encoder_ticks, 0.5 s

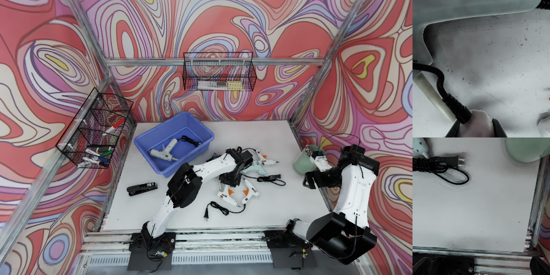R joints -37 70 72 -84 -8 -42, 181 -412 196, 20 2 -98, 8 -100 0, 93. L joints -56 129 110 -72 0 -36, 244 -53 53, -1 2 -100, -33 -94 -2, 29. Camera -120 65 886, 63 -1 -77, -2 -100 0
1625,2850,2872,1097,1958,1574,93,1412,3518,3298,1232,2048,1642,29

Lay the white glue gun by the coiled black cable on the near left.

1625,2850,2872,1097,1958,1574,93,1418,3466,3291,1208,2052,1644,0
